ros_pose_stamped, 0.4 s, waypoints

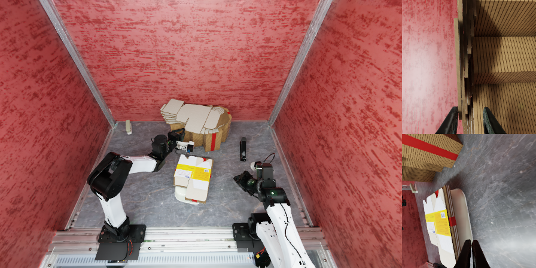R 200 -227 139, 58 44 -69, -32 -65 -69, 0. L 455 40 190, 85 -53 -7, -6 4 -100, 26. Camera -156 -41 891, 65 -2 -76, -2 -100 1
right_pose: {position: {x: 0.1999, y: -0.2268, z: 0.1390}, orientation: {x: -0.878, y: 0.268, z: -0.234, w: 0.320}}
right_gripper: {position: 0.0000}
left_pose: {position: {x: 0.4554, y: 0.0400, z: 0.1899}, orientation: {x: -0.355, y: 0.639, z: -0.596, w: 0.332}}
left_gripper: {position: 0.0264}

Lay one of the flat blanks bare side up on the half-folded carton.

right_pose: {position: {x: 0.2009, y: -0.2269, z: 0.1429}, orientation: {x: -0.876, y: 0.266, z: -0.239, w: 0.322}}
left_pose: {position: {x: 0.4612, y: 0.0360, z: 0.2016}, orientation: {x: -0.349, y: 0.625, z: -0.611, w: 0.338}}
left_gripper: {position: 0.0255}
